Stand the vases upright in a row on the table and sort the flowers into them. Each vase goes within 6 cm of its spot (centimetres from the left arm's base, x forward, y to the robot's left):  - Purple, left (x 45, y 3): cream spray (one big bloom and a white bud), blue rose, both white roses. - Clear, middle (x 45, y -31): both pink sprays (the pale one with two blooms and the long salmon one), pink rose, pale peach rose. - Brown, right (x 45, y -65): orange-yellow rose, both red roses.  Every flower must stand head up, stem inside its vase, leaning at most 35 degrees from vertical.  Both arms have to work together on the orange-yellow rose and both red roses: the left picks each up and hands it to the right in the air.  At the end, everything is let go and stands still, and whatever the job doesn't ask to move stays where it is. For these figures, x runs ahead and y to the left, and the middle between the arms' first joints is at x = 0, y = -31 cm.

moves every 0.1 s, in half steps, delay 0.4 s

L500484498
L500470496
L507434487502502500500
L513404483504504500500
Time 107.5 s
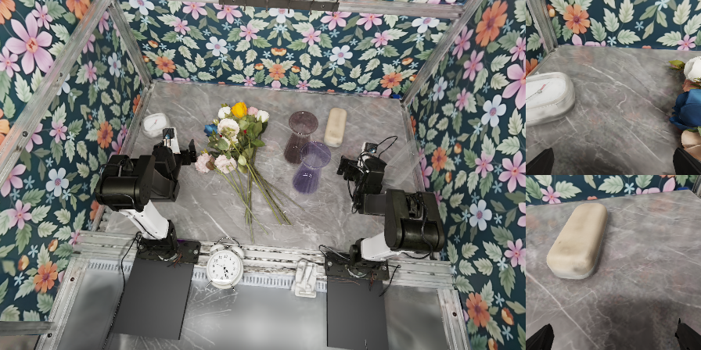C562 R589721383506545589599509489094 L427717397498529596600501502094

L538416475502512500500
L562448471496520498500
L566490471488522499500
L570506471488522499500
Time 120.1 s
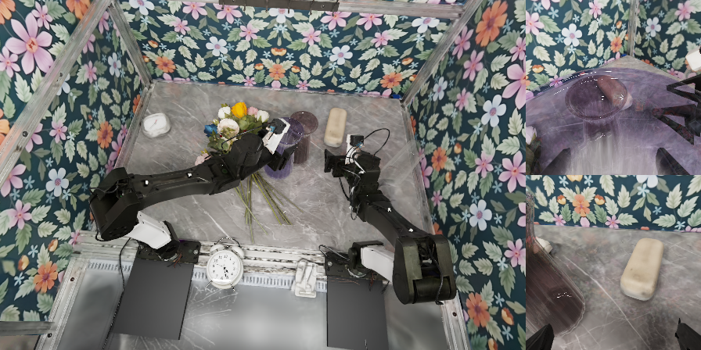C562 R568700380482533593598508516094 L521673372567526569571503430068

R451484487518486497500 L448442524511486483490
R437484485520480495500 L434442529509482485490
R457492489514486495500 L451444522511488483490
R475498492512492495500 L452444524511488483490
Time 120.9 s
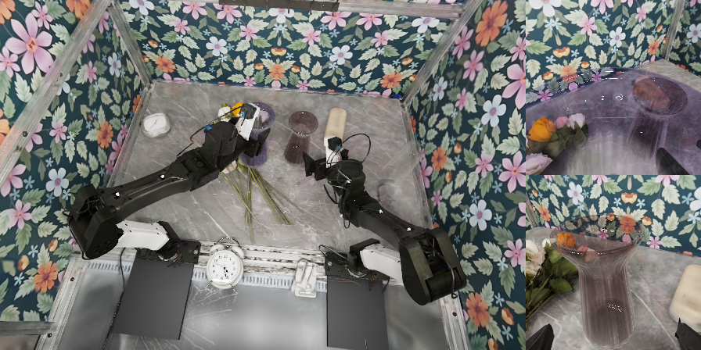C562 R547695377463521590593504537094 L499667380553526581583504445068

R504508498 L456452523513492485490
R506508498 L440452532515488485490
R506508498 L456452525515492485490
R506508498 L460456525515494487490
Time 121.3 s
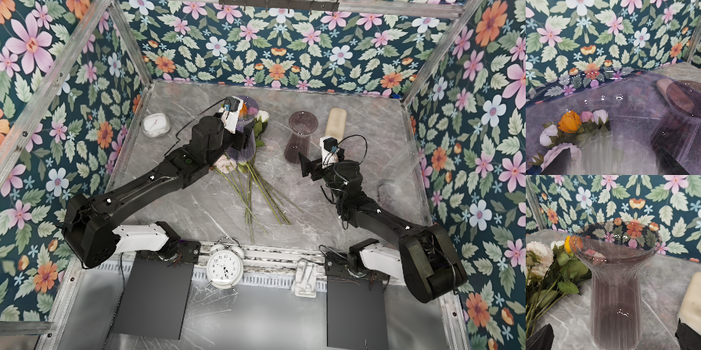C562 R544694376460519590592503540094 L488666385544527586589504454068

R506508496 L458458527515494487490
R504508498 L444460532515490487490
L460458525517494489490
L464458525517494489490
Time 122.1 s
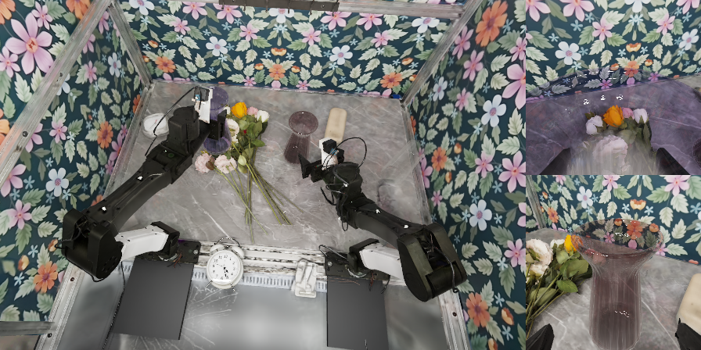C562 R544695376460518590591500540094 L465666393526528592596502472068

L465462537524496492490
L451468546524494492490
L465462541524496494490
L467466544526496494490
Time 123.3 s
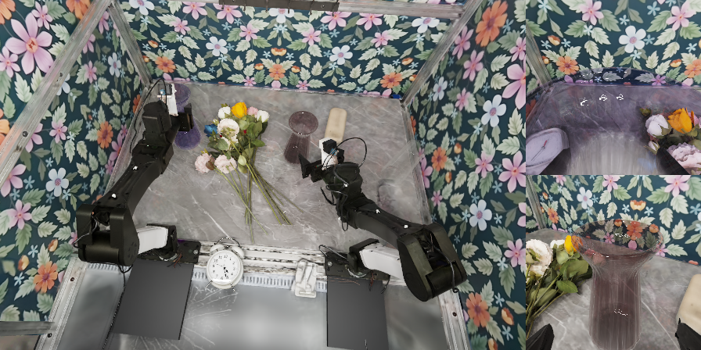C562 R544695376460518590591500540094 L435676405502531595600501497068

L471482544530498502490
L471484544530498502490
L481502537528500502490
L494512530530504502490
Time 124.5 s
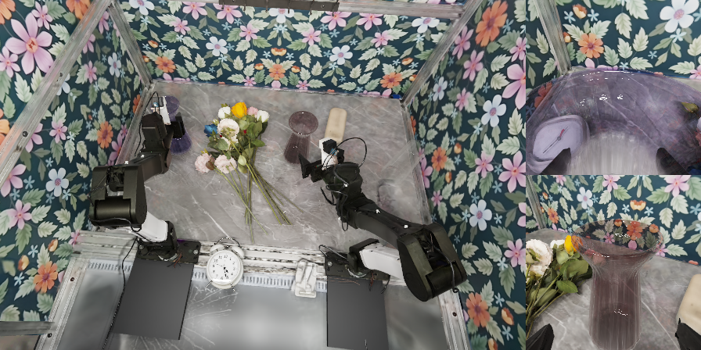C562 R544695376460518590591500540094 L420697412492529595600500508068

L511498509514506501490
L511498509512506501490
L511502507510506501490
L511506509510506501490
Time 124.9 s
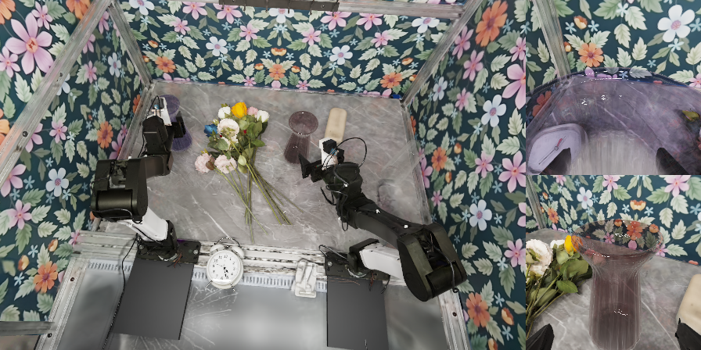C562 R544695376460518590591500540094 L420697414492523597600500508068

L511512507508506499490
L511518507504506500490
L510524505500506500490
L510526505498506500490
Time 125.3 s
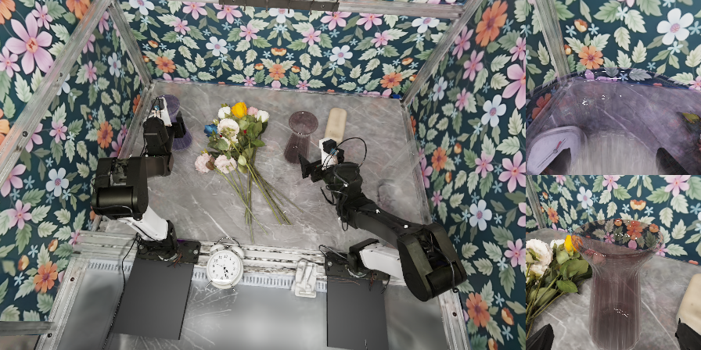C562 R544695376460518590591500540094 L420697414492522597600500508068

L510526503498506500490
L512526503498506500490
L512526503498506500527
L510526503498506500527
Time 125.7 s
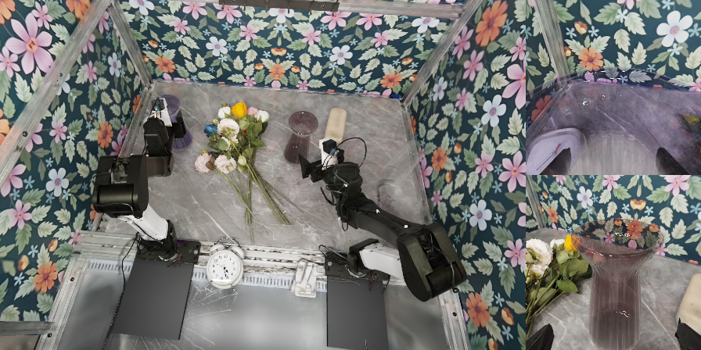C562 R544695376460519590591500540094 L420697414492520598600500508068

L510526503498506500524
L510528501496506500500
L510524499494506500500
L508516497496504500500
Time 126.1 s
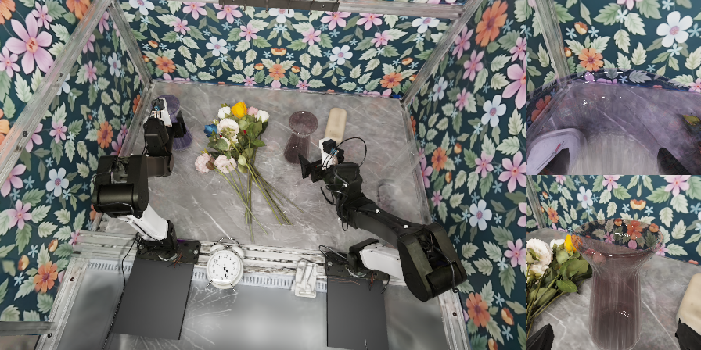C562 R544695376460519590591500540094 L420697414492519598600500508092

L506508500
L504508500
L502506500
L500504498
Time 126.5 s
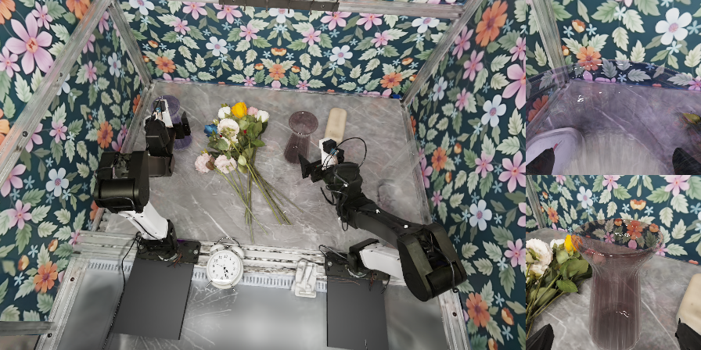C562 R544695376460519590591500540094 L421699415494520598600500507093

hold
hold
hold
hold
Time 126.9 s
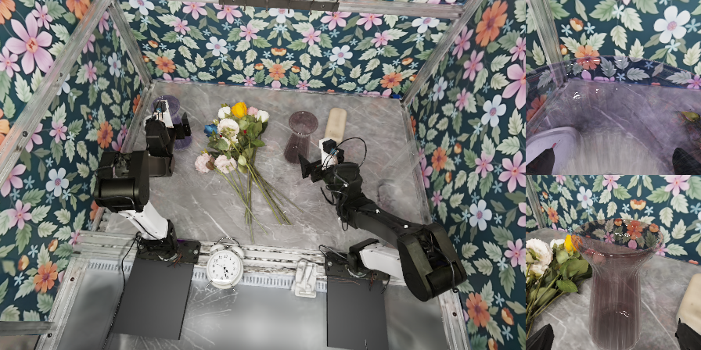C562 R544695376460519590591500540094 L421700415494521598600500506093

R495500510 L503498486
R489502521 L504496472
R481504541 L508486443498500498500
R472490562506500504500 L509468427
R471468566513500507500 L509464431
R469460570517500507500 L525474436492502499460
R469460572517502507500 L542494437478502500460
R472464562515502507500 L538502445474500498460
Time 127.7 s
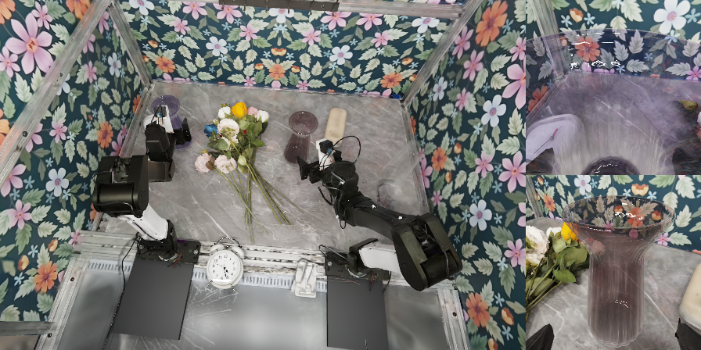C562 R543702379461526588591501541094 L422701407494523597600500506093

R476468560515502507500 L540514447464498499469
R478470560514502505500 L545530451452496499479
R480472556512502505500 L543524459456496499494
R483470547512502505500 L543506459458494501500
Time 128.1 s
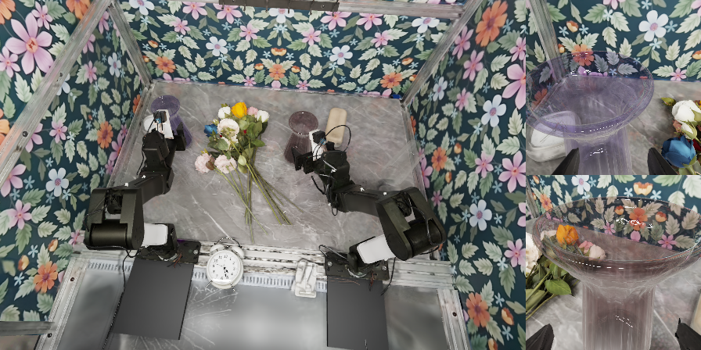C562 R538702389460525588591501541094 L429693398499522598600501501045

R487468537512502505500 L543506453456490501500
R490470531510502505500 L537504457460490501500
R494472525510502505500 L535502451460490501500
R495472518510502503500 L534502445456488503500
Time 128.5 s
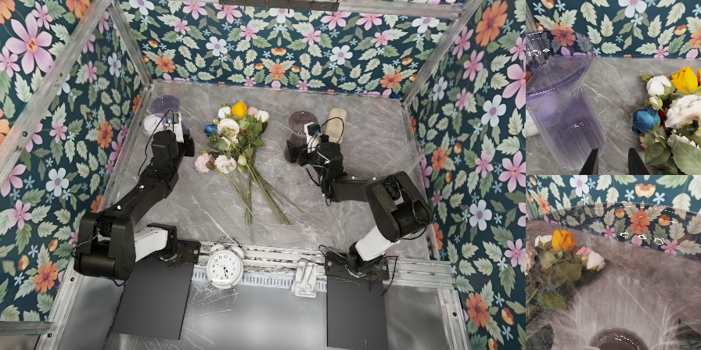C562 R536703395460524589591501541094 L438695392502540592600501497024

R495474514510502503500 L529500452462490503500
R495474514510502503460 L536502449460490503500
R497474516508502503460 L536510443454488505500
R499478514508502503460 L530508450460490507500
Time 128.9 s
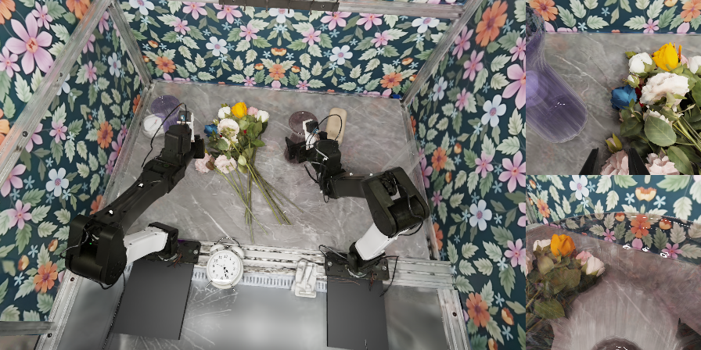C562 R535702397460523589591501541094 L449694386505556582600501494024

R497478508506500504460 L532500448460490507500
R496478506506500504460 L532502444456490507500
R496478504506500504460 L528500450462490507500
R496460506510500503490 L532500446460492507500
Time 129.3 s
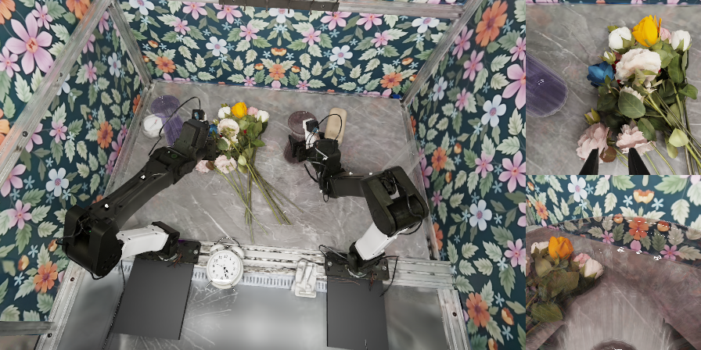C562 R535702398461522589592501540071 L460693380507570571600499490024

R498440506514500505490 L534502437456492507500
R498442504514500505490 L526500448464494507500
R504418500515502507490 L515502455470494506500
R510394495515504507490 L501504458474492508500
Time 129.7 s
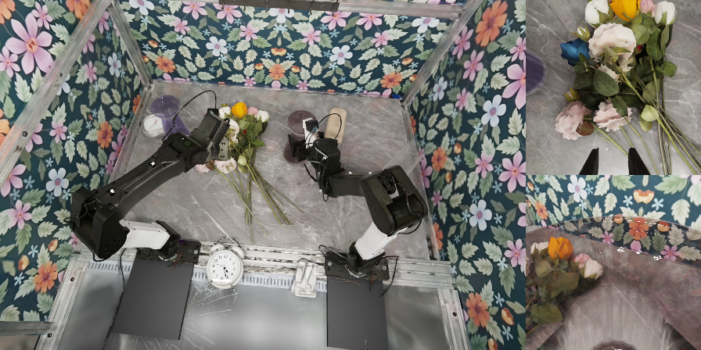C562 R535702398461522589592501540071 L468693375506581558600499491024

R537388483515514507490 L498500468480492507500
R560386476519524507490 L494498476486494505500
R559404478521524507490 L487498481490494505500
R574436475517528507490 L485496483492494505500
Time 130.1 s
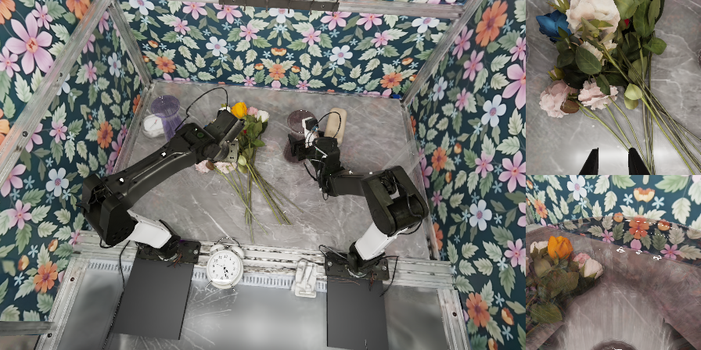C562 R535701398461525589592501540071 L474692370506589546600499491024

R588470472508532505490 L487494487494494504500
R602484465506538504490 L487494489496496504500
R576476474508530505490 L489496491496496504500
R577462480515530507490 L491498493
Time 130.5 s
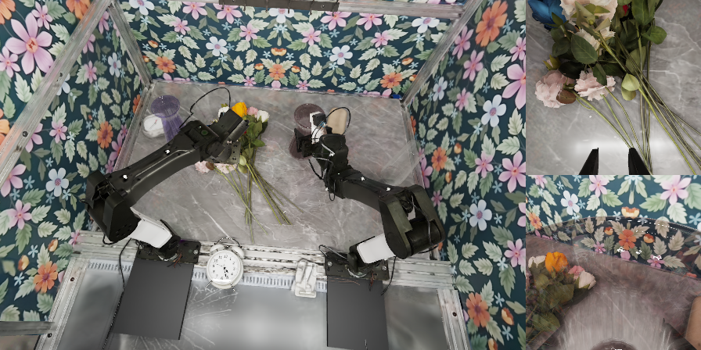C562 R541689395468519593595499532071 L475693368505590543600499491024

R581456486517532507490 L494498494
R599458485517536507490
R610460490517540507490
R610462496514540505490
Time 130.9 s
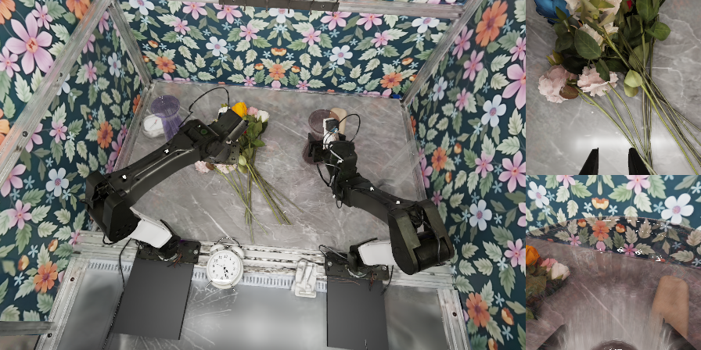C562 R553692391482523596598498519071 L474692367503591541600499493024

R606464498514540505490
R601464505514538505490 L498500504
R599460513516538505490
R598458521516538505490
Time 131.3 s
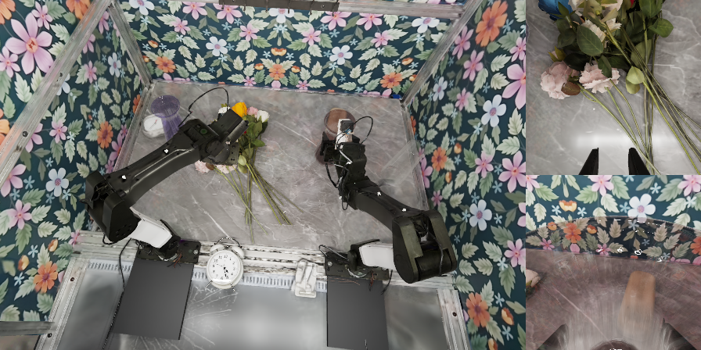C562 R568691391500522597600498501071 L474692366503592540600500493024

R568458521518528503490
R564446531522526502490
R567438539524528502490
R580432548526530502490
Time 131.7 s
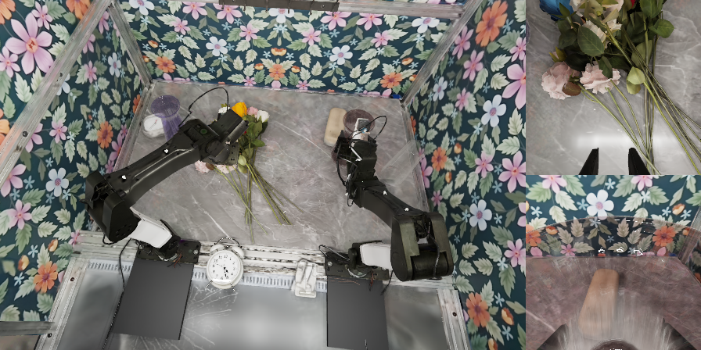C562 R583693392518525595598497483071 L474692366502591540600500494024

R582436548530532502490
R571446545530530500490
R546448531528522500490
R530460520528514500490
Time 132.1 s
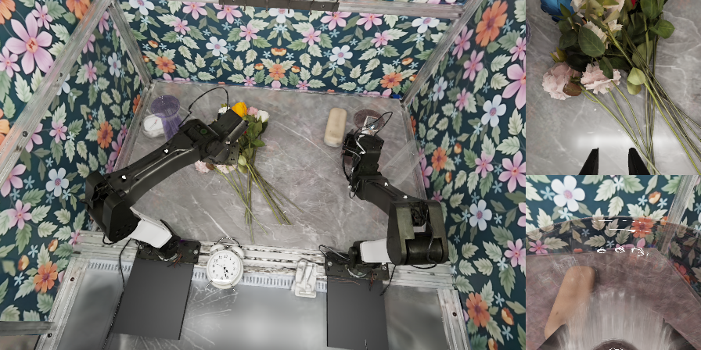C562 R592696397529528592596495471071 L474692366502591541600500494024

R519460511530510500490
R517460509530508500490
R514466503528508500490
R514470499526508500490
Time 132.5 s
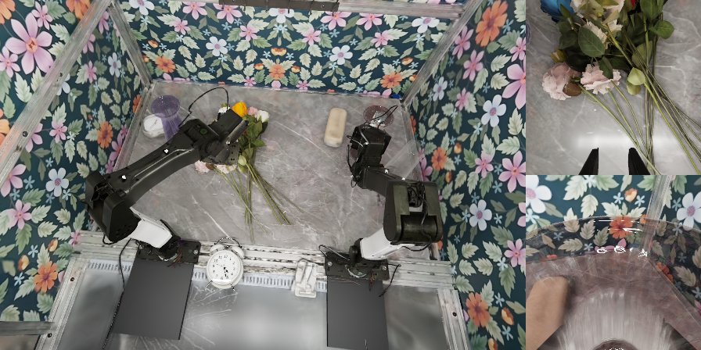C562 R600699401538528588592494462071 L474692367502591541600500494024

R514470495524508500490
R514470493520508501490
R512468493520506501490
R512470495520506501490
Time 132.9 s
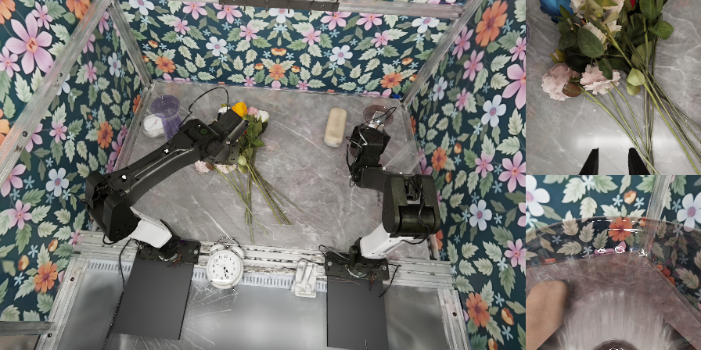C562 R600700403538524589592496462071 L474692367502591541600500494024

R512476495518506503490
R512482493516506503490
R512486493514506503490
R511486491512506503490
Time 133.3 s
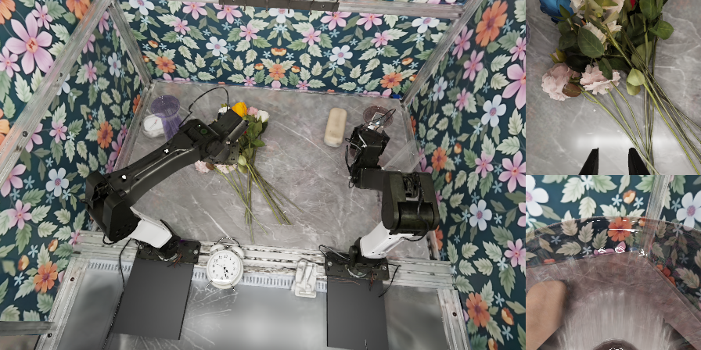C562 R600701404539523589592496461071 L474692367502591541600500494024

R511484491512506503490
R511484491510506501490
R511484491510506501490
R511484491510506501490
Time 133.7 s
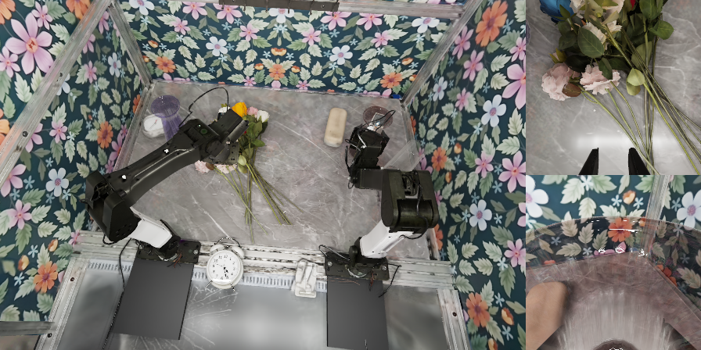C562 R600702404539523589592497461071 L474692367502591541600500494024

R511484491510506501490
R509484491510506501490
R508484493508504501490
R506484496508502499490
R504484500506502500490
R500484500
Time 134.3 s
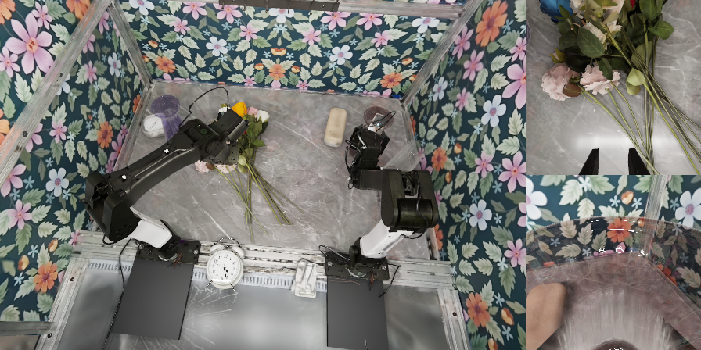C562 R601702403540522589591499460071 L474692367502591541600500494024

R498486502
R496486502
R496486502504498500525
R496488502504498500525
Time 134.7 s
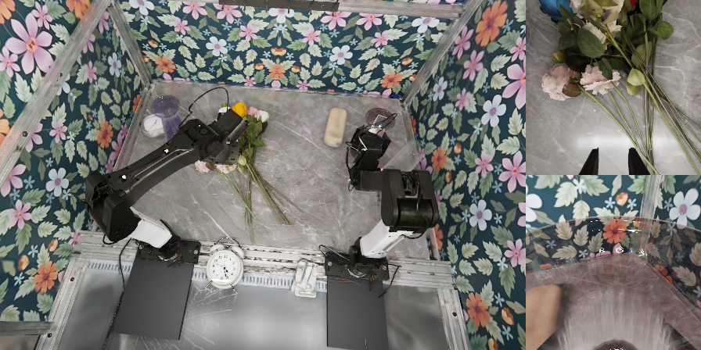C562 R602702402541521589591499458071 L474692367502591541600500494024

R496490502502498500522
R496528500488498501500
R496560498476498502500
R498566498474498500500
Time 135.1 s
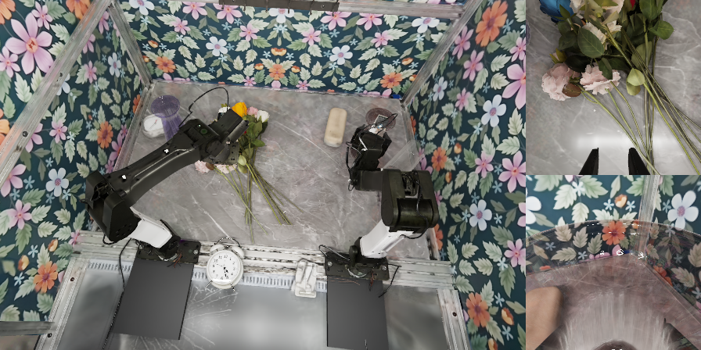C562 R602694403542511590591503458093 L474692367502591541600500494024

R491562483474498500500
R484554467476498502500
R475536438480498501500
R472520416484500501500
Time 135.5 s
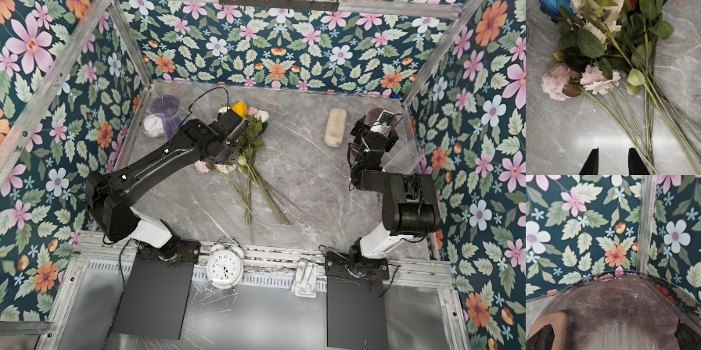C562 R602692403542509590590504458094 L474692367502591541600500494024

R471506408488502501500
R491508406484504503500
R509524403478504504500
R523534400474506504500
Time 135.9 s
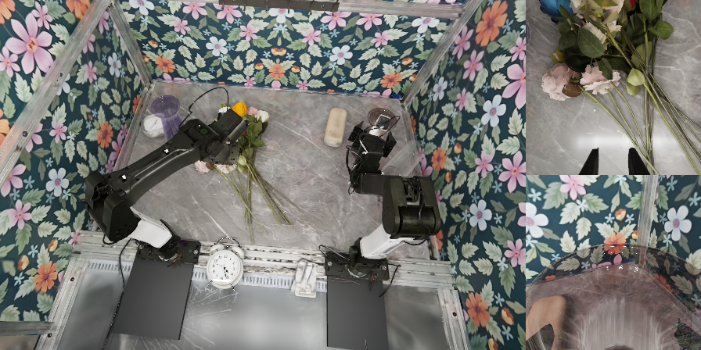C562 R599695397541514590591502459094 L474692367502591541600500494024

R515546429474504504500
R527554434468502506500
R539562433465502509500
R550558418463502511500
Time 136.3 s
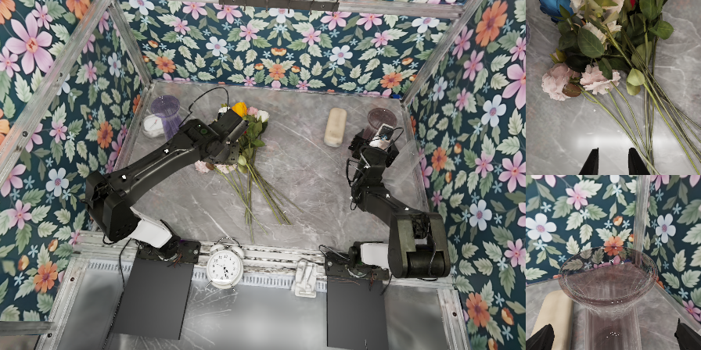C562 R598688384541512590591504458094 L474692367502591541600500494024

R529556434467498510500
R524562446463494511500
R523566456459494513500
R531554458463494513500
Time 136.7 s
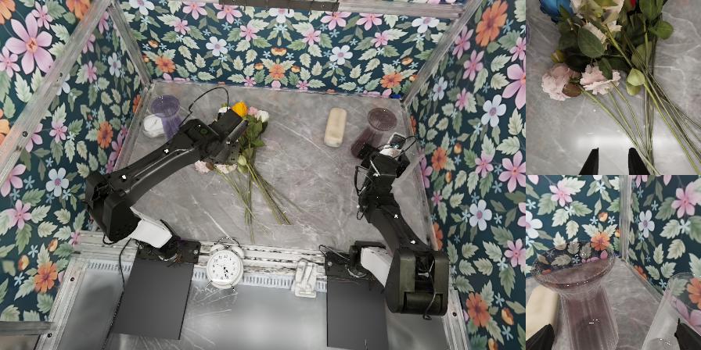C562 R606686374546517587588504453094 L474692367502591541600500494024

R522534466471492510500
R510522473477490510500
R501522480478490508500
R499520484480492507500
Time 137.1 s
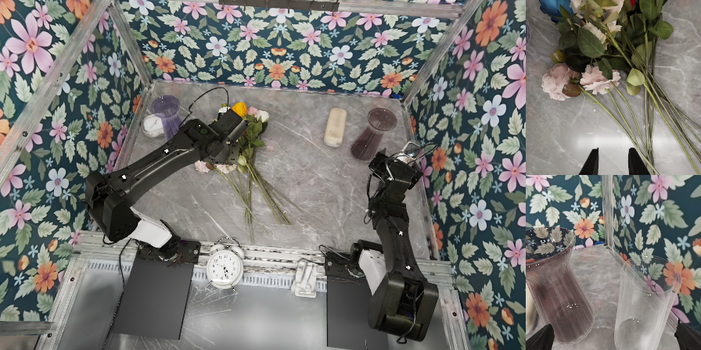C562 R614690365548529583586502449094 L474692367502591541600500494024

R501518486482492507500
R503514486484494507500
R505512486486494507500
R503512488486494507500
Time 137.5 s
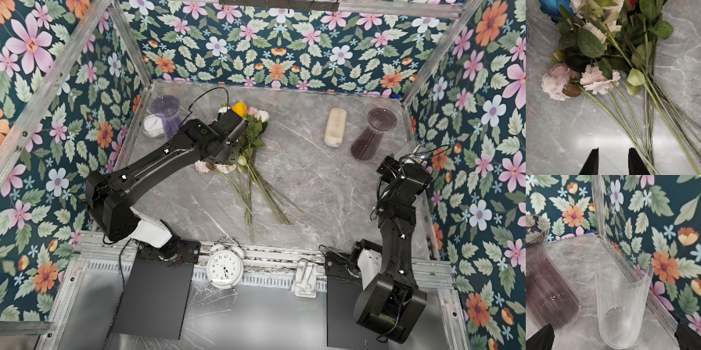C562 R617691362547535581586501449094 L474692367502591541600500494024

R501514488486494507500
R495516492486494505500
R492518495488494505500
R492520497490494505500
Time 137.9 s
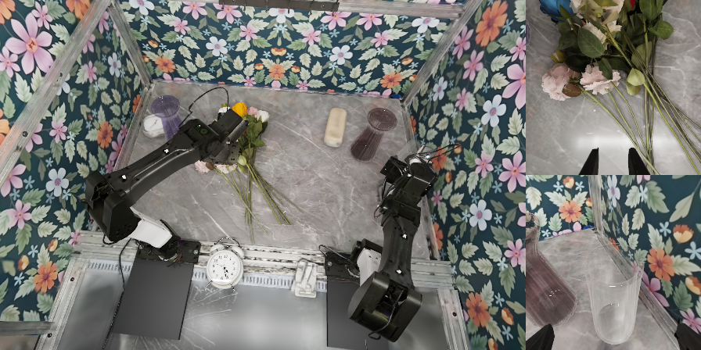C562 R620690361547538580586502449094 L474692367502591541600500494024

R492518497490494505500
R492516495490496505500
R494514496492496503500
R496508496
